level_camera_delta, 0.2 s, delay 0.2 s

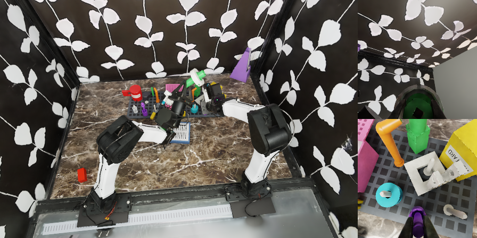R 136 799 606, -16 78 60, 97 1 26, 11. L 26 593 568, 33 -42 85, -60 -79 -15, 28. Camera 880, -1 84 55, 100 1 0

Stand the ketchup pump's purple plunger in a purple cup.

R500496498506500502489 L500500500500500500472
